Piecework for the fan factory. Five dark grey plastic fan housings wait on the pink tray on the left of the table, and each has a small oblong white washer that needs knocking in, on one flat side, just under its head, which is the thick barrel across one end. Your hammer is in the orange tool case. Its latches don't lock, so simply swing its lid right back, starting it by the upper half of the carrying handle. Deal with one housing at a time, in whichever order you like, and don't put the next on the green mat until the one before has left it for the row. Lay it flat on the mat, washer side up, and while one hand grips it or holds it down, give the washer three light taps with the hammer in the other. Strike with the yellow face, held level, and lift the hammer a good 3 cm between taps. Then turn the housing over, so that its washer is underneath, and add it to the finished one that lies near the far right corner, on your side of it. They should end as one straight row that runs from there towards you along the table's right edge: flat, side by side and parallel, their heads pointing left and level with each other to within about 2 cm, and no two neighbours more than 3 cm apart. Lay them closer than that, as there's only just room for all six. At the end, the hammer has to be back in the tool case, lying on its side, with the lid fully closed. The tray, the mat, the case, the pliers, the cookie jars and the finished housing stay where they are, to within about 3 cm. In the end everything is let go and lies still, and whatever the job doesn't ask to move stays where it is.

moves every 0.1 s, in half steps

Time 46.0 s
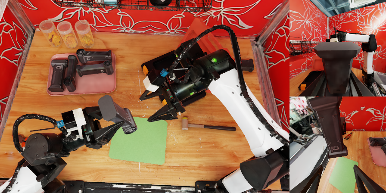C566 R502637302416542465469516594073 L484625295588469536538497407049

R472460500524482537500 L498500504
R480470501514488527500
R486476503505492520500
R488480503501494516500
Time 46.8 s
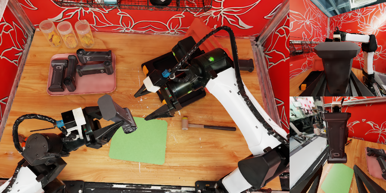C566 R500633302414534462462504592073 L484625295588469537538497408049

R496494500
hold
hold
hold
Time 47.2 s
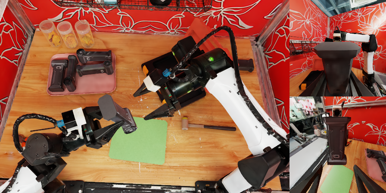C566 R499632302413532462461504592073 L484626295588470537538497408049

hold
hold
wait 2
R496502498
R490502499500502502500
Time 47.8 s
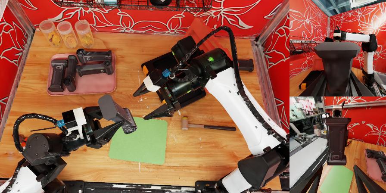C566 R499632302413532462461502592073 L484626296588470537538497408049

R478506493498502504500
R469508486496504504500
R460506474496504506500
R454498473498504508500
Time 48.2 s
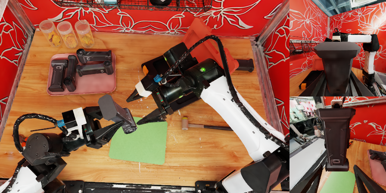C566 R494636298413530460460506591073 L484626296588470537538497408049

R453496477500504506500
R453498485502506504500
R465502492502508502500
R478502497502508500500
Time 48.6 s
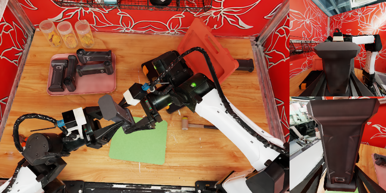C566 R487637294414527458458506591073 L484626296588470537538497408049

R490498505504508500500
R498496506506508500500
R502498504504508498500
R502500504504508498500
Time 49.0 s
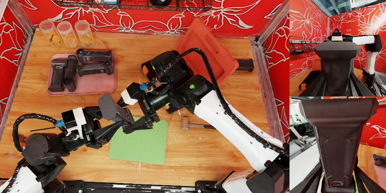C566 R485637294413527459459506591073 L484625295588470537538497408049

R504500502504508498500
R504500502504506498500
R504498500504504498500
hold
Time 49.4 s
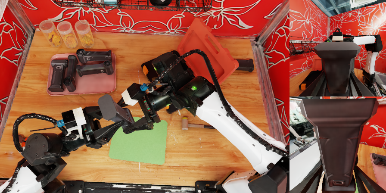C566 R486637294412528461461505592073 L484625295588470537538497408049

hold
hold
hold
hold
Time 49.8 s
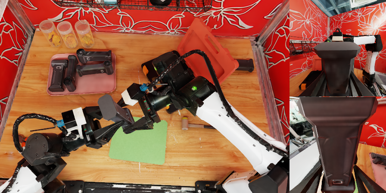C566 R486637294412529462461505592073 L484625295588470537538497408049

R500498498500500500460
R500500498500500500460
R500500500500500500460
R500500500500500502460
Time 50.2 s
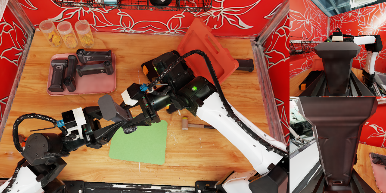C566 R486637294412529462462505592050 L484625295588470537538497408049

R500500500500500502460
R500500500500500500460
hold
hold
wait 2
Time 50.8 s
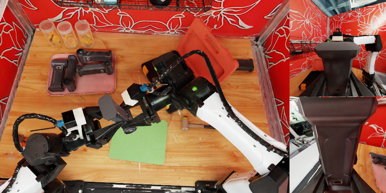C566 R486637294412529462462505592050 L484625295588470537538497407049

L500500500500500500523
L500502500500500500523
L492506496498500500520
L486520493
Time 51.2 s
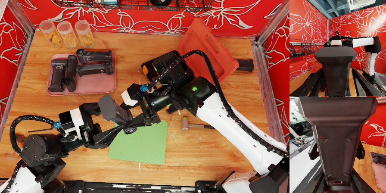C566 R486637294412529462462506592050 L483623294587466536538499407071

L467546490490500509500
R500498500 L454578493481498515500
R502514502506502496490 L454630509466492530507
R504528506509504487490 L463664520452488541507
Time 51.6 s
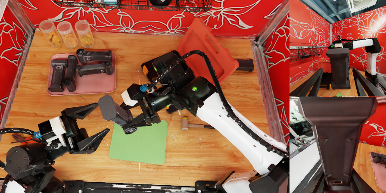C566 R486637294412530462462505592050 L474622291584463540544502410074

R513564509520504471490 L476700531439480556507
R517594515529506454490 L480728537430474566500
R521622521539502440490 L473746526426474576500
R527642525546500429490 L459756516426472582500
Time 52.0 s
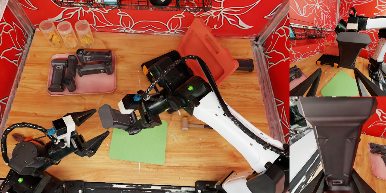C566 R487650295420552470465500594050 L470645296583497556555493417080

R532648526550492423490 L441748489433474586500
R538646528552486421490 L426734468437478588500
R538636532552478421490 L421708454444484581500
R540630534550472421490 L423684444448490575500
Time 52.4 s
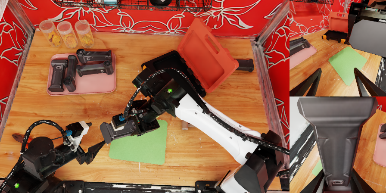C566 R490671297448583480456493589050 L463672295570539560566496425080

R540622532548466421490 L437638449459494558500
R542618532546462423490 L449604457468496544500
R542604528540462430490 L468568468480500529500
R540592526534464436490 L479546477485500519500
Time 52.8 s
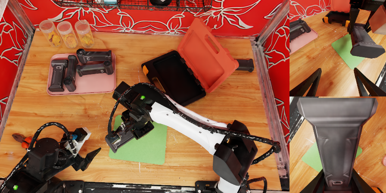C566 R492689299482598493437494578050 L457684292558557557570500428080

R533566522525472451490 L487536483489502513500
R527546519518480463490 L491530484490502509500
R525524513511488475490 L493526486490502507500
R521512509507494484490 L493526486490502507500
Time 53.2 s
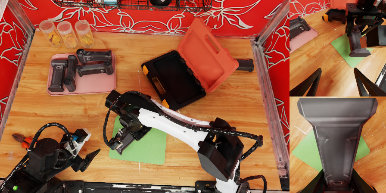C566 R494695301496600501430497571050 L457685291558559556569501428080

R518506505503496486490 L495526488490502507500
R516506501501496488490 L497520490492502504500
R516506499499496488490 L498516494494500502500
R516508499499496488490 L498514496
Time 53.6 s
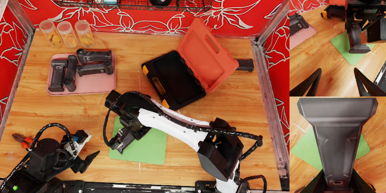C566 R494695302498600502429497570050 L456687290557561555569501428080

R514508499499498490490 L500510498
R510506497500498492490 L500508498
R506504498
hold
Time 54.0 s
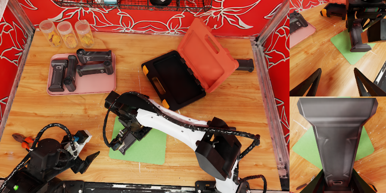C566 R496696302502600502428500569050 L456688290556562554569500428080

hold
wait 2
R498508502500500502490
R498518504
R498538506500500504490
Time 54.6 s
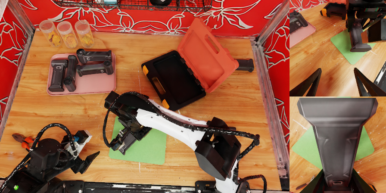C566 R496696302502600502428500569050 L456688290556563554569500428080

R502556508
R506564504
R502560502
R500542504500502504490
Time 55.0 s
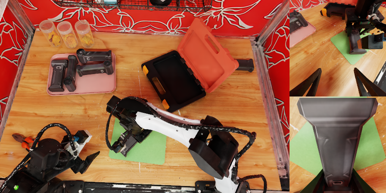C566 R496704301503600502427501568050 L456688290556563554569500428080

R498528504
R500516504498502502519
R504512502498502500519
R508502500496502500518 L500498502
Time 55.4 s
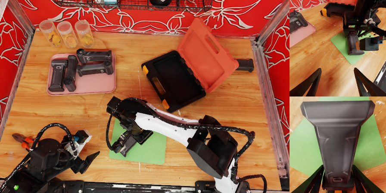C566 R496706302502600503427500568067 L456688290556563554569500428080

R508490498 L500498504
R516462499496506502495 L509494510502498500500
R522434499494508506495 L517488515504496500500
R552414503491520519489 L543478522504494498500
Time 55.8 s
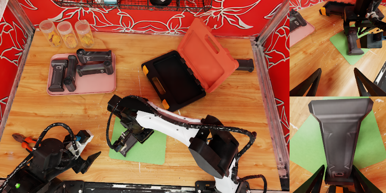C566 R497702302502600501428501570062 L458689290556564552568500427080

R580400506490530531492 L566468528506492496500
R620416505486542541488 L579470522508488494500
R646440500480546545491 L585468515511484489500
R650468496477548547488 L568476500515482485500
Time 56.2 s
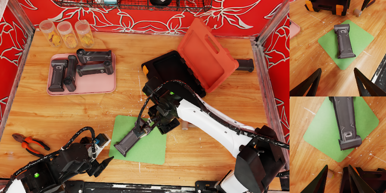C566 R519689306485599498449494586046 L471693286555569546564501423080

R642480500479546553492 L547490485513480483500
R634490502483544557495 L523496487511482483500
R632496503485544559500 L503510488507484490500
R628504501489542559500 L494504504504484494500
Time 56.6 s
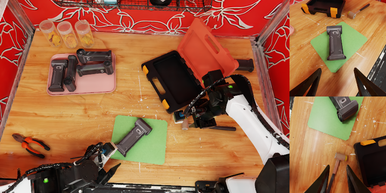C566 R548688309461592498482494598040 L475694281557565549565500424080

R624510499489540557500 L496494508504488494500
R604516496491534551500 L499488510504490494500
R586522495488528545500 L500488508504494496500
R539514490494514534500 L500490508504494496500
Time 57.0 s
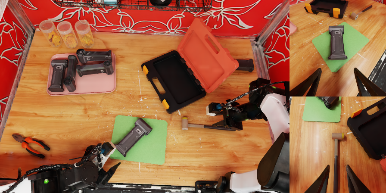C566 R568691311446584505506498600040 L475694281556565551567500426080

R505500490499504524500 L500490508504496498500
R484488493503498516500 L502492506
R482488493501500512500 L502492504
R486490493501502510500 L502494502
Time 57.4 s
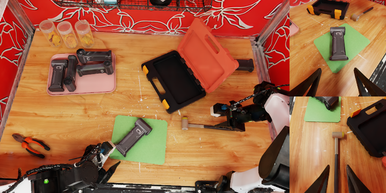C566 R571692311440580505507499600040 L474694282556564553569500427080

R486490493501502510500 L502496500
R488492493498502508500 L502496500
R492494492 L502496500
R496498492 L502496500
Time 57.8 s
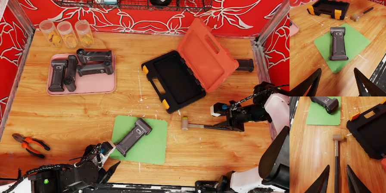C566 R569691310437578506508499600040 L474694282556563553569500427080

R498500494 L502496500
R498502496
R500502496
hold
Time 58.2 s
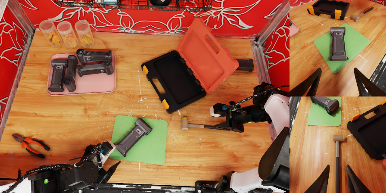C566 R569691310437577505508500600040 L474694282556563553569500427080

hold
L502496500
hold
hold
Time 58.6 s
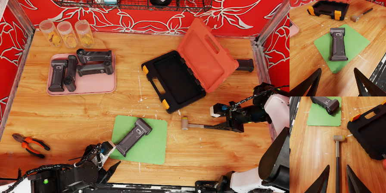C566 R569691310437577505508500600040 L475693282556563554569500427081

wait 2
R500510502502500498500 L508504504500500498500
R498520504 L514506507502498496500
R494544506 L527518519502496494500
R493562512506500498500 L536530526502496494500
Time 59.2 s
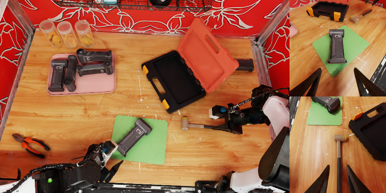C566 R568694308437577505508500600040 L478694283556562554569500428081

R493572512 L540546534502496496500
R495576514 L538552536
R501560518504500498500 L536542530502500494500
R501544518 L532530526502504492500
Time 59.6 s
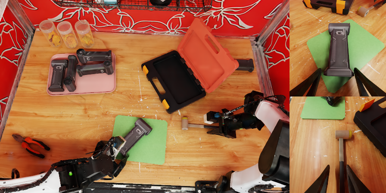C566 R566703307437577504507501600040 L481703288551566555572502431081

R503528518 L523512515504504492500
R503520512 L508508506502504494500
R500516508 L502506498502506498500
R500514506 L496510496
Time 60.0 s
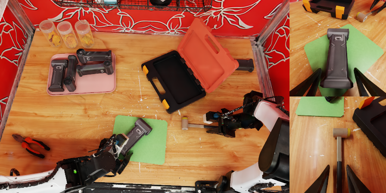C566 R567705309438578506507498600040 L485703291554562557573500431081

R500512506 L492516494498506504500
R500512506 L490518493498504504500
R500512506 L488518493498504504500
R500510504 L488518495498504504500
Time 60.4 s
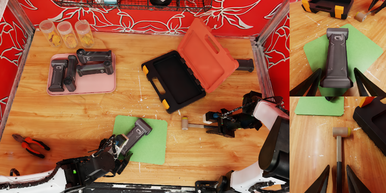C566 R567706309437578505507498600040 L485703291555562556572499431081

R500504504 L492512496
L498506498
hold
hold
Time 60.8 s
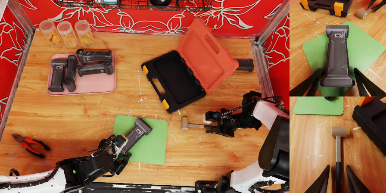C566 R567707309438578506507498600040 L484705290555563555571500430081

hold
hold
R500502500 L498500500500498502460
R500504502 L500500500500498502460
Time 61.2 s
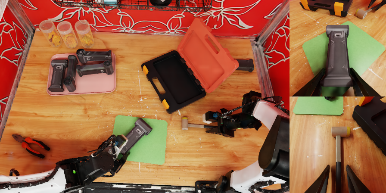C566 R567707309438578506507499600040 L484705290555563555571500429062

R498506502500502500500 L500500500500498500460
R496508502 L498500502500498500460
R496508500 L498500502500498502460
R496508498
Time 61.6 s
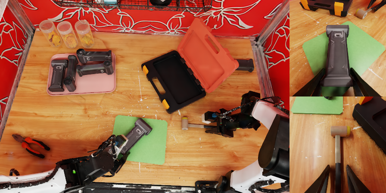C566 R566708309438578506508499600040 L484705290555563555571500429062

R498506498 L498502500
R498502498498502502500 L498502502498498504490
L498504500496498504490
L496508500494498506490
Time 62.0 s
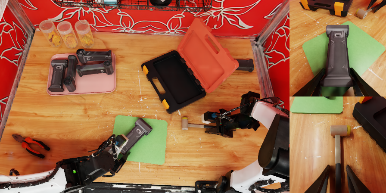C566 R566709309438578506508499600040 L484705290554564555571500430062

L496508500494500506490
L496510500494500506490
L496510496494500506490
L496510496494500506490
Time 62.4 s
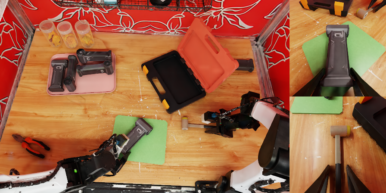C566 R566708309438578506508499600040 L484705291554564555571500430062

L494510496494500506490
L494510496494502506490
L494510496496502504490
L494510496
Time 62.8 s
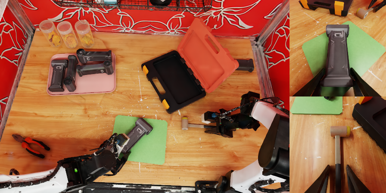C566 R566708309437578506508499600040 L485704291553565554572500430062

L494510494
L494510494
L494510494
L494510496
L494510496
L494508496
L494508496
L494508496
L494506496
L494506496
L496506498
L496504498
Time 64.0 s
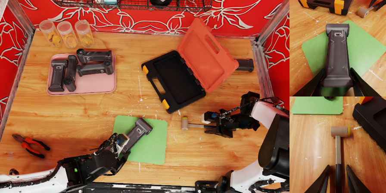C566 R566708309437578506508499600040 L484705291553566554571500430062

R500500500500500500460 L496504498
R500502500500500500460 L496504498
R500502500500500500483 L496504498
R500502500500500500489 L496504498
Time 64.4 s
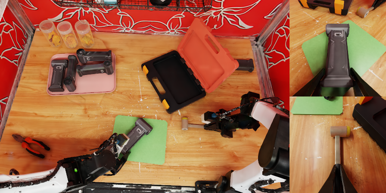C566 R566708309437577506509499600012 L484705291553565554571500430062

R500502500500500500489 L498504498
R502500500500500500489 L498502498
R500500500
hold
R500492498 L498504498
R500486496 L498504498
R496460496498502500490
R494434496496506502490
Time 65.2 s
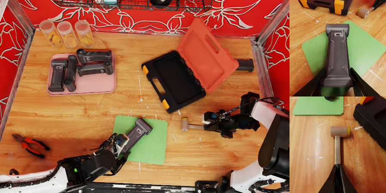C566 R566707308437577504509502600012 L484705291553565554571500430062

R484412499496518504490
R474400505496530508490
R452414501491544517490
R436430494485556527490
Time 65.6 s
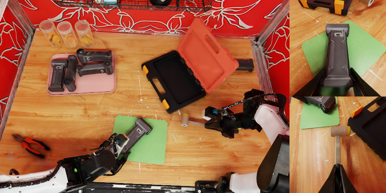C566 R563698308438578510520503598012 L484705291553565554571500430062

R423446486478560539490
R421452492477562545490
R424450504479558549490
R422446510479554553490
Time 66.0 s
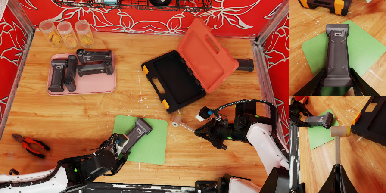C566 R551695300430570516547527584012 L484705291553565554571500430062

R425442512477546557490
R425440512477540559490
R427436514475532559490
R427434512475524559490
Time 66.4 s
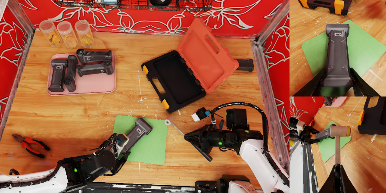C566 R540693296420557518554555564012 L484705291553565554571500430062

R427430514473518560490
R429428514473512560490
R429426512473506558490 L498504498
R431422512475500555490
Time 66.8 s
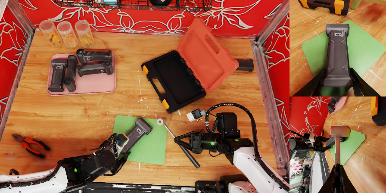C566 R532692293412545514546577543012 L484705291553565554571500430062

R430420510475494551490
R432420506473490550490
R434420504473484546490
R434420500472480544490
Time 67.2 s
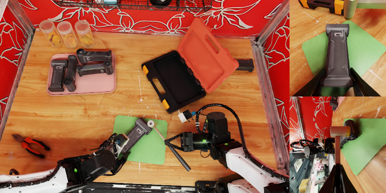C566 R521689291404529501529595514012 L484705291553565554571500430062

R438422501476478539490
R444424499482478535490
R458430502496482530490
R468434504507484526490
